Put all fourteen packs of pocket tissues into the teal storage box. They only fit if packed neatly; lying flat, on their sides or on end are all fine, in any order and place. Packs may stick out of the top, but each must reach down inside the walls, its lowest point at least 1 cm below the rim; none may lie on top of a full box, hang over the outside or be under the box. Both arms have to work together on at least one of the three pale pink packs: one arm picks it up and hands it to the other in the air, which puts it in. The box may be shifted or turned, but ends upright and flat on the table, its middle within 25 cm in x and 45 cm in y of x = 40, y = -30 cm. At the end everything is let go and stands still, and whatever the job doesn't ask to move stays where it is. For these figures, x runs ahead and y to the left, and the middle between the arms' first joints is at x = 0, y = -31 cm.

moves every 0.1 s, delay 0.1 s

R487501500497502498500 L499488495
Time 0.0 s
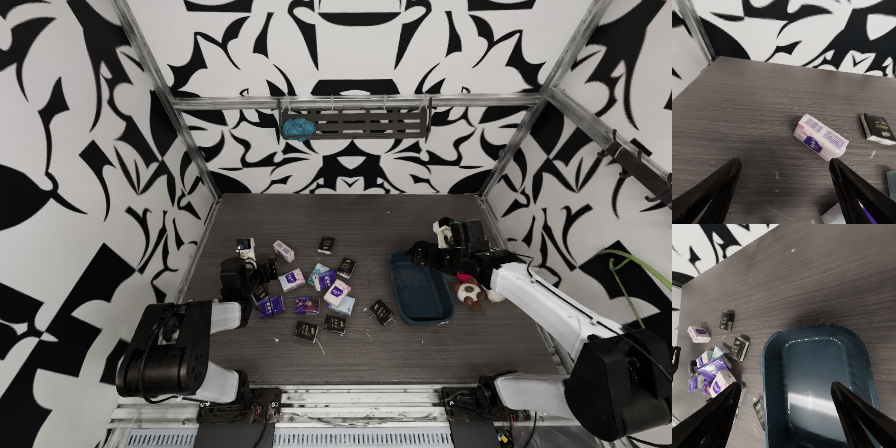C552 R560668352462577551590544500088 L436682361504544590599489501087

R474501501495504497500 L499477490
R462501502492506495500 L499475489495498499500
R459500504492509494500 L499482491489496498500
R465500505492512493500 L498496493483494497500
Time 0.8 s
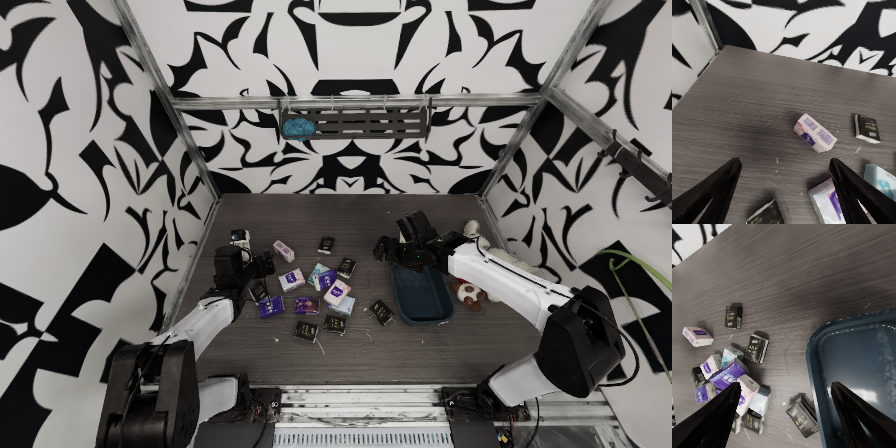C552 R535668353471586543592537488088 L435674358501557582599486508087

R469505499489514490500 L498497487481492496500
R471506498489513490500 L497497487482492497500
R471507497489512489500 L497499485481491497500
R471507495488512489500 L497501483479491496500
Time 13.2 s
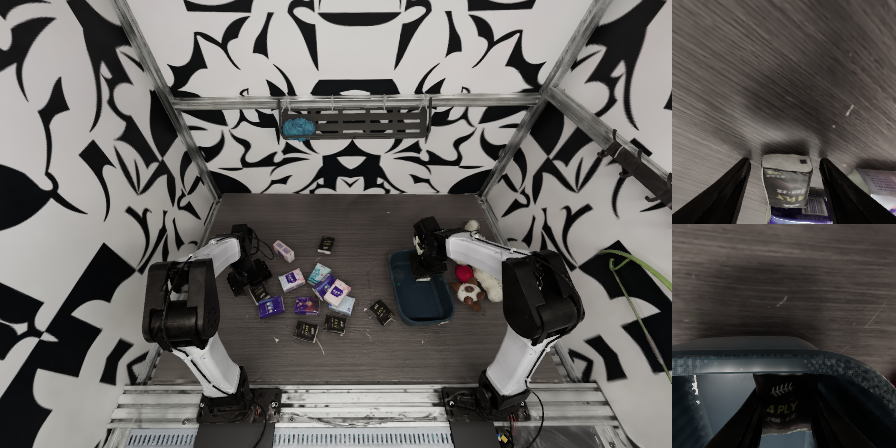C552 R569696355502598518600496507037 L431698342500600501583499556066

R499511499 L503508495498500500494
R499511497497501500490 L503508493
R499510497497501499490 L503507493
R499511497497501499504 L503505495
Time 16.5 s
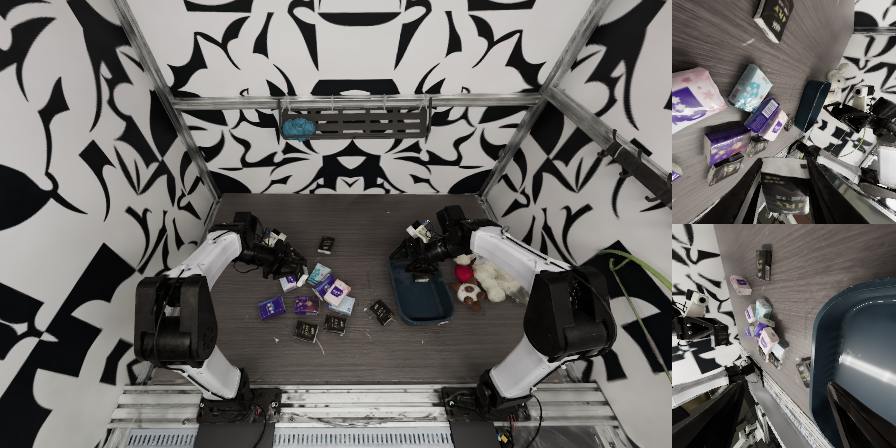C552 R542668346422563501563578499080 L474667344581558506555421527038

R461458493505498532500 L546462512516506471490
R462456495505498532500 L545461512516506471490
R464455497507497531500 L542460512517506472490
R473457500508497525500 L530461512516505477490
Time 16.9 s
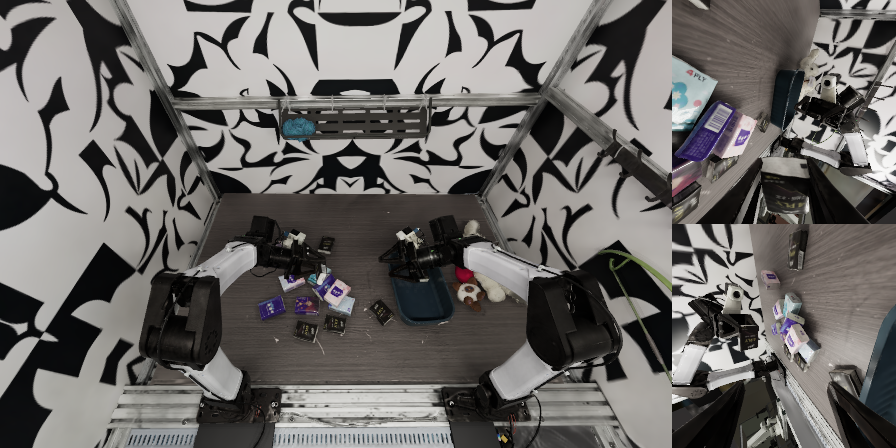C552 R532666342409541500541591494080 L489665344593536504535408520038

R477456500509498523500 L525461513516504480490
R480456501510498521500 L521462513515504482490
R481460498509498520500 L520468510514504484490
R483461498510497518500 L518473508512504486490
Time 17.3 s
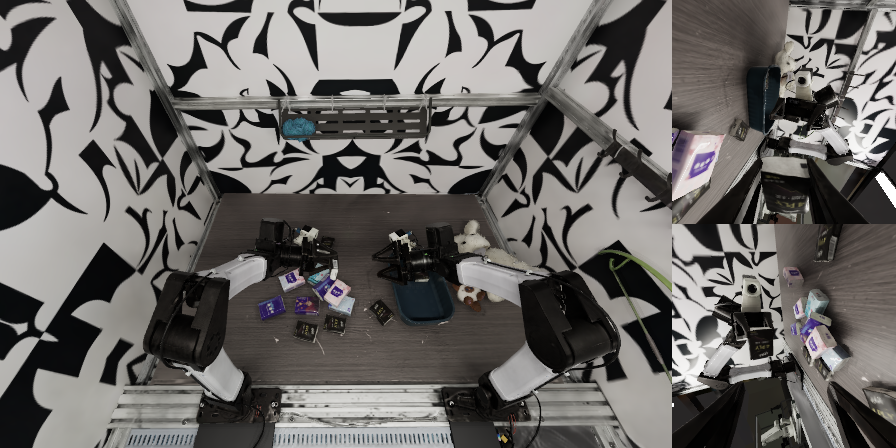C552 R525663341403524501524597492080 L498660346598519503519403513038

R488465500510497514500 L511474507512502489490
R490471499509498512500 L508474506512502491490
R490474498508498511500 L507475505512501491490
R490477496507498511500 L507478504511501492490
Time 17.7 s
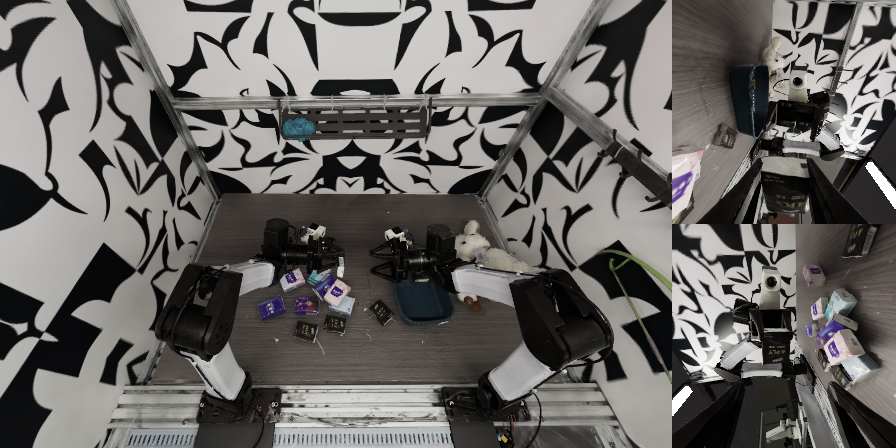C552 R522658341401513501513599493080 L502658348599510501510401510038

R490478496507498511500 L508481503510501492490
R491477496507498510500 L507480503510501492490
R491476496508498510500 L507479503511501493490
R494477497509499508500 L503480502510500494490
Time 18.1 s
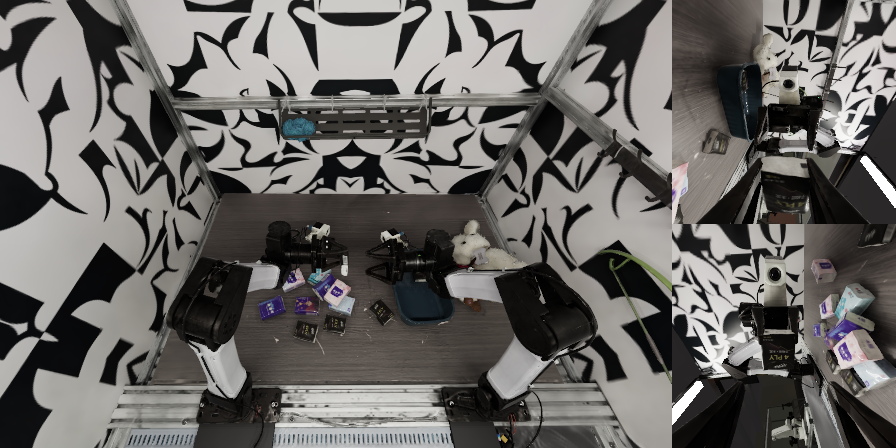C552 R519657341400506500506600492080 L505657348600505500505401509038

R497480497509499506500 L501481502510500496490
R499482498508500504500 L499483503509499497490
R499484498507500503500 L498486502508499498490
R499486498507500503500 L498487503508499498490
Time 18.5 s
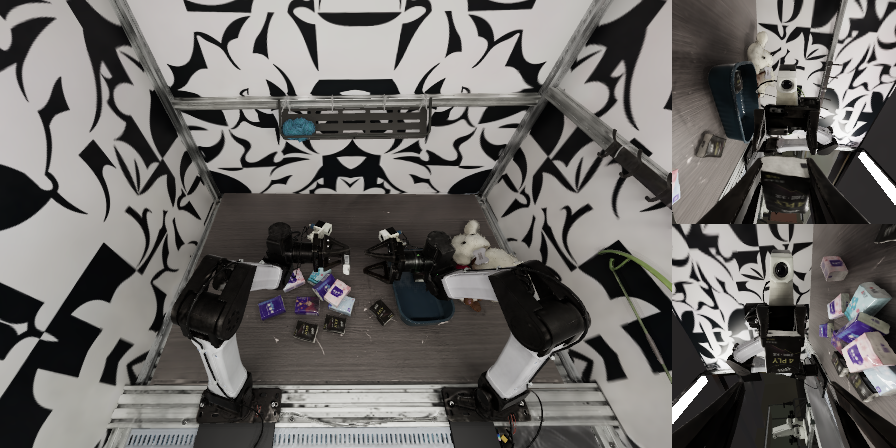C552 R518655340400502499502600493080 L506656348600503499503400507038

R499486498507500503500 L498487503508499498490
R499488499506500502500 L498488502507499498490
R500491499505500501500 L498489502506499498490
R500492499503500501500 L498491502504499499490
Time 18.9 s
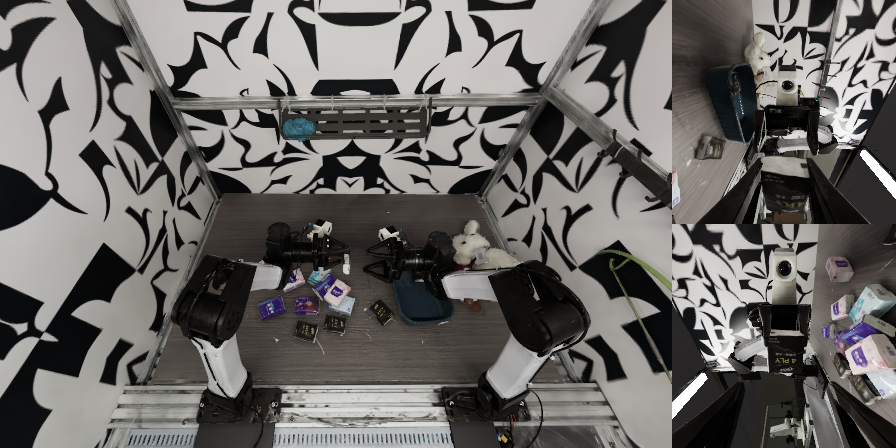C552 R517654340400500499500600496080 L506655348600502499502400504038

R500493499503500501500 L499493502
R500494499 L499494502
R500497499 L500494501
L500495501
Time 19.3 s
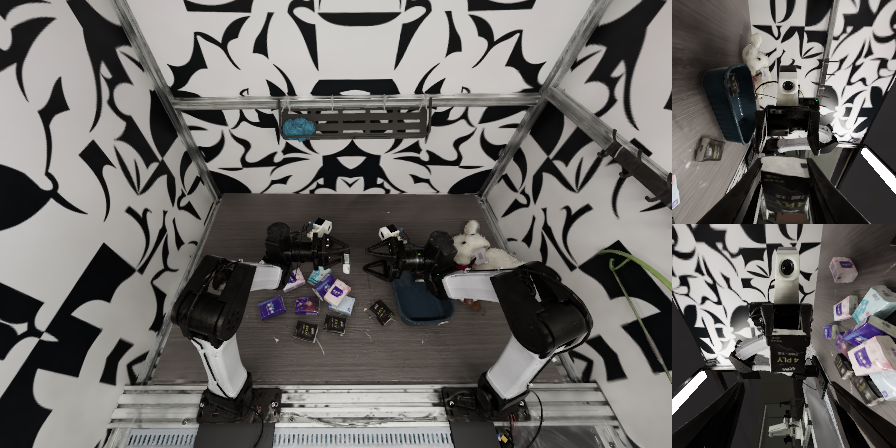C552 R517652340400500499500600498080 L506654348600501499501400502038

L500497501
hold
hold
hold
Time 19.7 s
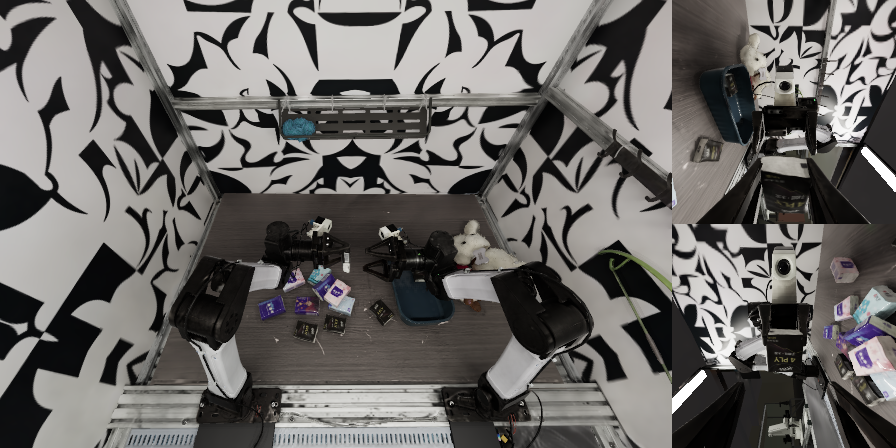C552 R517652340400499499499600499081 L506653348600501499501400501038

hold
hold
hold
R488501498498500500500
R475502496496500500500
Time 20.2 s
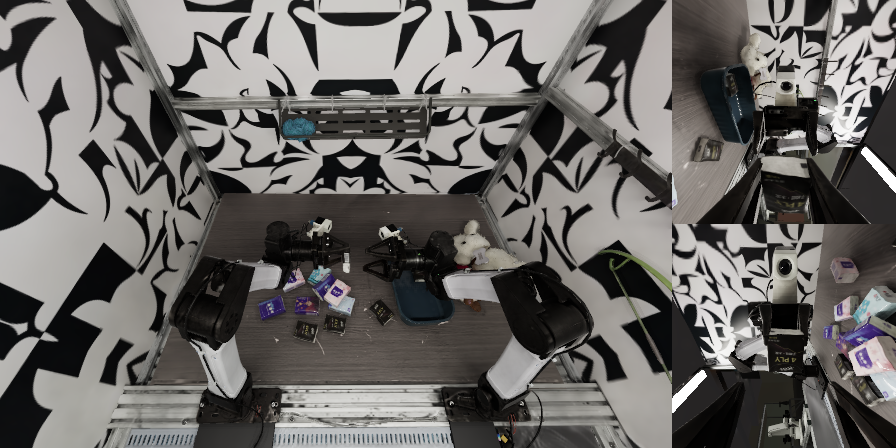C552 R517652340400499499499600499081 L506653348600501499501400501038

R468501498496501500500
R469502504496502500500
R475503512496504499500
R480506515495505499500
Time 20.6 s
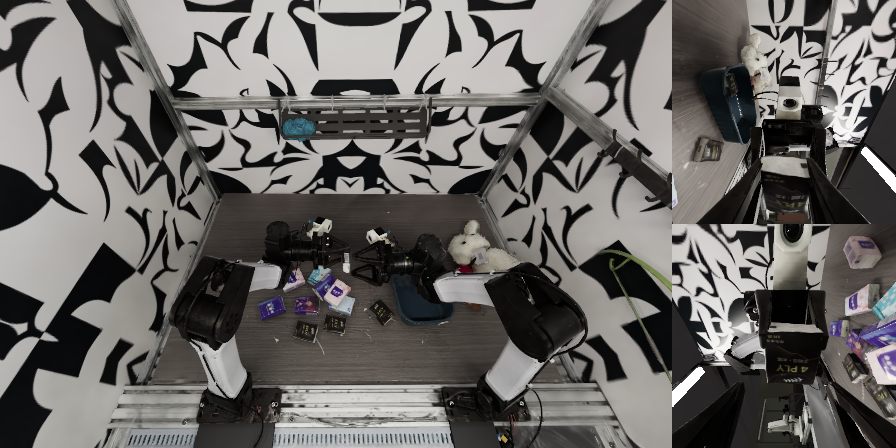C552 R508650335400499495499600500081 L506653348600501499501400501038

R488509513494505498496
R493509512495504498500
R497509512495504498500
R497508511495503499500
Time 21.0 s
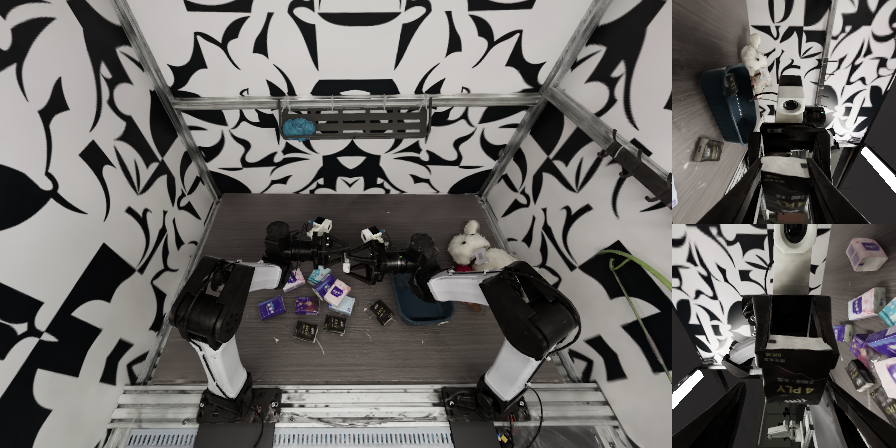C552 R505650336400499496499600499077 L506653348600501499501400501038

R498508510496503499500
R498508510496502499500
R498506508497502499486
R499503505498501499486
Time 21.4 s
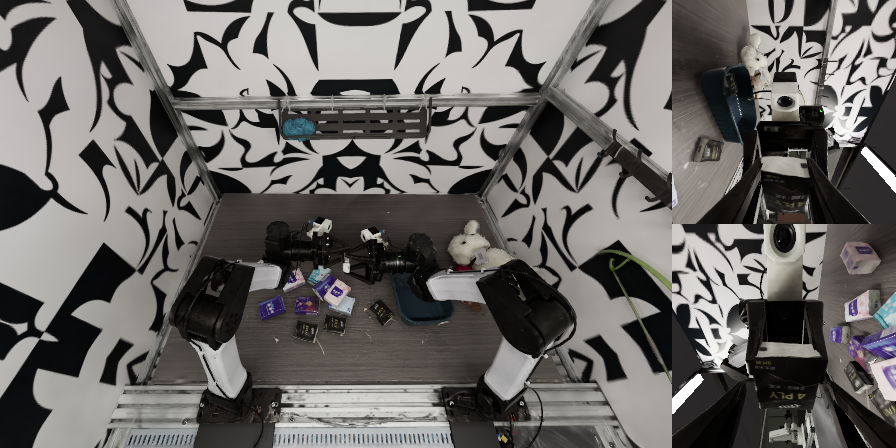C552 R504652338400499498500600497074 L506653348600501499501400501038

R500501503498501500492
hold
hold
hold
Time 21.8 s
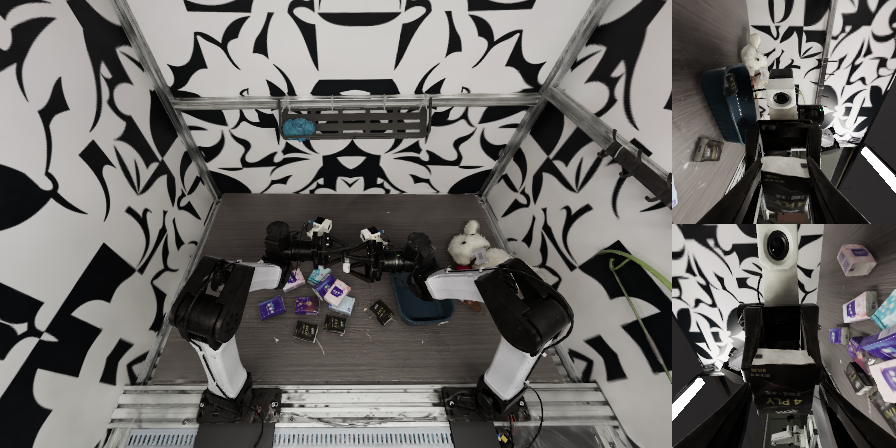C552 R504653339400500499500600495064 L506653348600501499501400501038

R501499500501500500466
R500499499501500500466
R500499499501500500482
R500502499500500499493
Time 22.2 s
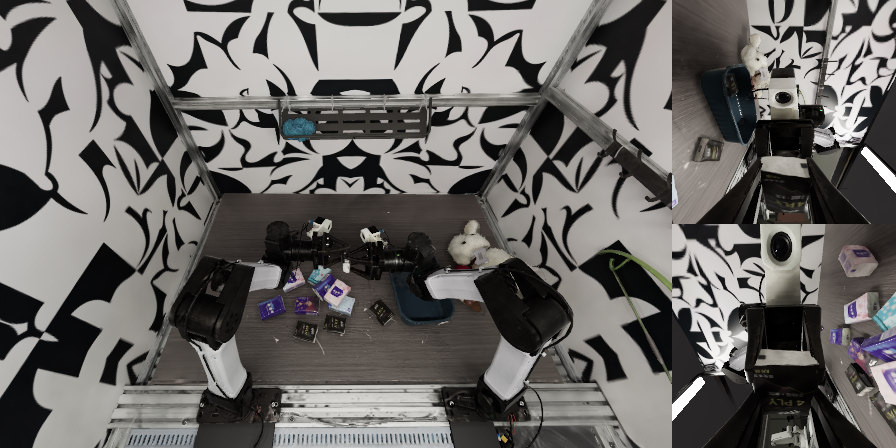C552 R504652339400499499499600496038 L506653348600501499501400501038

R501502499500500499493
R501502499500500499493
R501502499
R500502499
R500502499 L500500500500500500530
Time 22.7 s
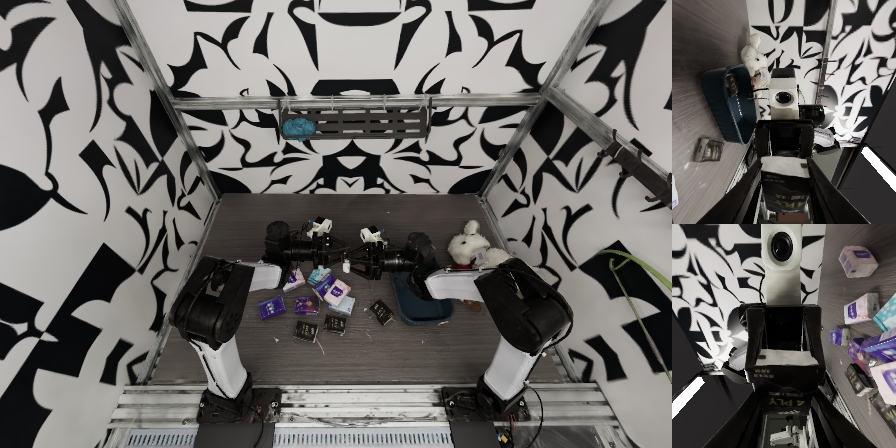C552 R504652339400499499499600496038 L506653348600501499501400501038

R500502499 L500500500500500500530
R501500499 L500500500500500500521
R501497499
R501495499
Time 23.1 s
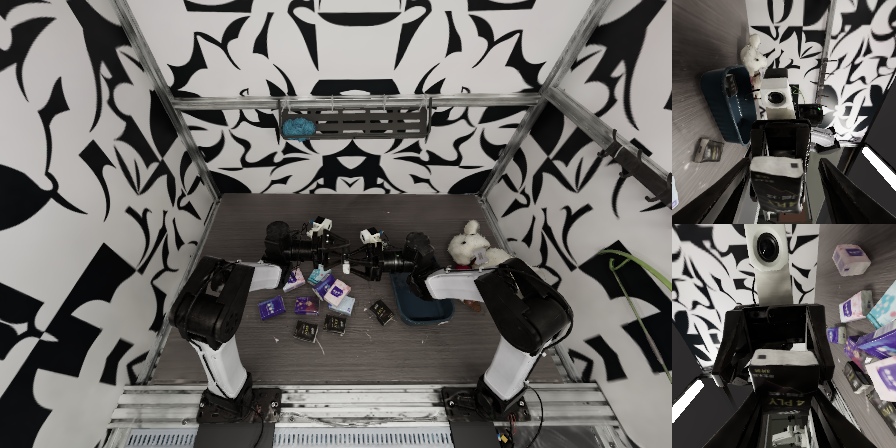C552 R504654339400501499502600494038 L506653348600501499501400500066

R500495499
R510496498 L489501500
R520497498 L478501500
R527499497502499494490 L465502498499499504500
R531502498502498488490 L456504494499498509500
